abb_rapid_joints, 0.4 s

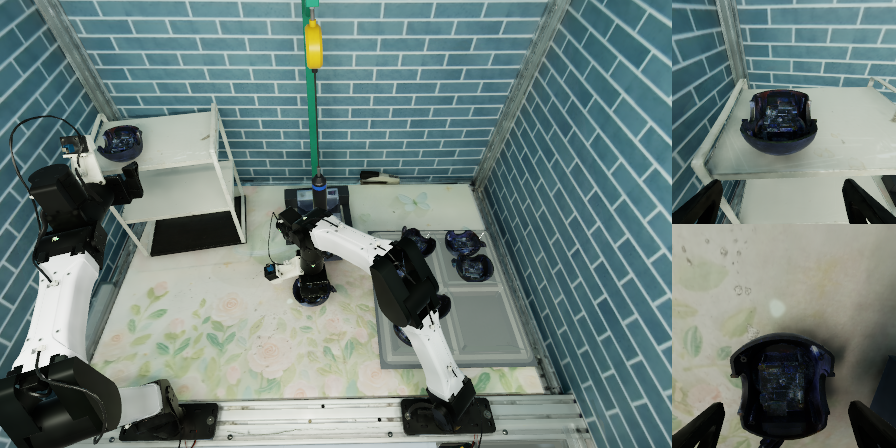R joints 43 126 106 -67 -4 -56, 312 4 69, -2 8 -100, 99 16 -1, 91. L joints 18 73 70 -7 10 2, 416 410 383, 97 14 -18, 14 -99 0, 89. Camera -148 -47 896, 62 -2 -78, -2 -100 1
T_ROB_R: MoveAbsJ [43.4,126.4,105.6,-66.5,-3.6,-56.1], vmax, fine, tool0;
T_ROB_R: g_MoveTo 91.2;
T_ROB_L: MoveAbsJ [18.5,73.2,69.6,-6.7,10.2,1.9], vmax, fine, tool0;
T_ROB_L: g_MoveTo 89.2;

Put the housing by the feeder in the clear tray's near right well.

T_ROB_R: MoveAbsJ [43.5,127.7,101.2,-61.5,-3.6,-56.0], vmax, fine, tool0;
T_ROB_R: g_MoveTo 92.1;
T_ROB_L: MoveAbsJ [18.5,73.2,69.6,-6.8,10.2,1.9], vmax, fine, tool0;
T_ROB_L: g_MoveTo 89.9;
